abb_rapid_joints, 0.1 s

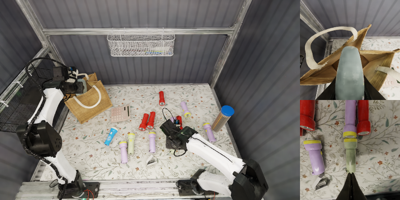R joints 38 66 46 -56 15 43, 199 -200 98, 33 -5 -94, -11 -99 1, 0. L joints 7 106 102 -42 4 6, 508 360 238, 69 3 -72, 1 -100 -3, 37. Camera -124 -66 872, 64 0 -77, -2 -100 -1
T_ROB_R: MoveAbsJ [37.7,66.1,46.0,-55.9,14.8,43.1], vmax, fine, tool0;
T_ROB_R: g_MoveTo 0.0;
T_ROB_L: MoveAbsJ [7.4,105.9,102.4,-42.4,3.6,6.0], vmax, fine, tool0;
T_ROB_L: g_MoveTo 37.1;

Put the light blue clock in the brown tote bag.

T_ROB_L: MoveAbsJ [7.0,103.5,100.1,-37.9,3.5,5.6], vmax, fine, tool0;
T_ROB_L: g_MoveTo 0.0;
